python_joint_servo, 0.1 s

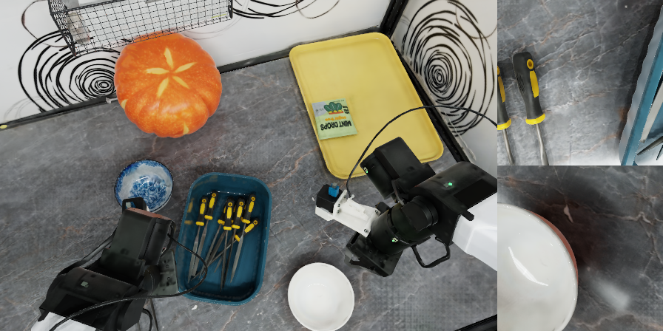R joints 10 80 57 -65 -18 -23, 220 -213 121, -1 31 -95, 55 -79 -26, 25. L joints -35 95 67 -45 -9 -25, 310 118 108, 34 -4 -94, -16 -99 -1, 13. Camera 148 -3 754, 41 -13 -90, -31 -95 0
right.servo_j([0.176, 1.390, 0.991, -1.129, -0.306, -0.410])
right.gripper.move(0.025)
left.servo_j([-0.611, 1.652, 1.162, -0.778, -0.153, -0.438])
left.gripper.move(0.013)

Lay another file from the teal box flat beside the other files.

right.gripper.move(0.026)
left.servo_j([-0.696, 1.749, 1.292, -0.835, -0.116, -0.385])
left.gripper.move(0.014)
